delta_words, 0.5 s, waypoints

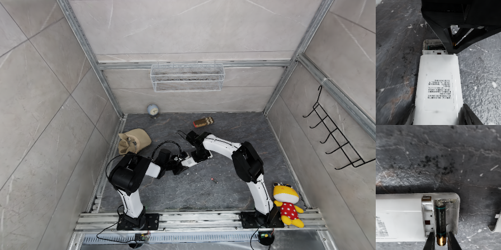R 69 878 429, 0 100 4, 92 -1 40, 16. L -25 890 409, 74 58 34, 42 0 -91, 53. Camera 907, -1 78 63, 100 1 0

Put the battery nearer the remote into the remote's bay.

R up 15 tipaway 0 close 1 L tipaway 0 close 13
